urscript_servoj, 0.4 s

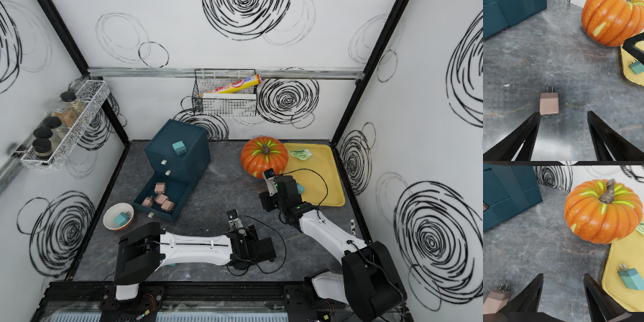R joints 21 73 38 -4 -4 -2, 342 -161 132, 69 34 -64, 43 -90 -1, 59. L joints -78 112 78 -44 -47 -91, 200 -57 93, 74 1 -67, 21 -95 21, 68. Camera -122 -52 887, 64 -1 -77, -1 -100 1
servoj([0.3692, 1.2754, 0.6679, -0.0739, -0.0651, -0.0314]) # right
rq_move(89) # right
servoj([-1.3577, 1.9576, 1.3646, -0.7671, -0.8176, -1.5924]) # left
rq_move(65) # left

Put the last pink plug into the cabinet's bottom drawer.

servoj([0.3471, 1.2393, 0.6485, -0.1054, -0.0951, -0.0470]) # right
rq_move(86) # right
servoj([-1.3721, 1.9957, 1.3665, -0.8492, -0.8411, -1.6026]) # left
rq_move(63) # left
